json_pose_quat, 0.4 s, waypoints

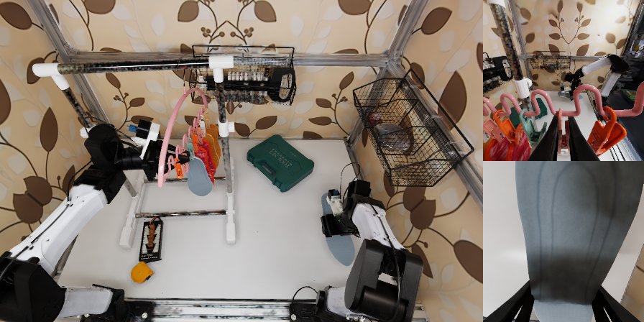R 254 -376 72, 21 1 -98, 13 -99 2, 71. L 294 87 398, 6 -100 -1, -100 -6 1, 14. Camera -120 -65 887, 64 1 -77, 1 -100 0
{"right": {"position": [0.254, -0.376, 0.072], "rotation": [0.001, 0.992, 0.063, 0.107], "gripper": 0.071}, "left": {"position": [0.294, 0.087, 0.398], "rotation": [0.486, 0.521, -0.481, 0.511], "gripper": 0.014}}

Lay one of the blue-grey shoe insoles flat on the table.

{"right": {"position": [0.244, -0.389, 0.038], "rotation": [-0.007, 0.994, 0.090, 0.062], "gripper": 0.068}, "left": {"rotation": [0.487, 0.520, -0.482, 0.510], "gripper": 0.007}}
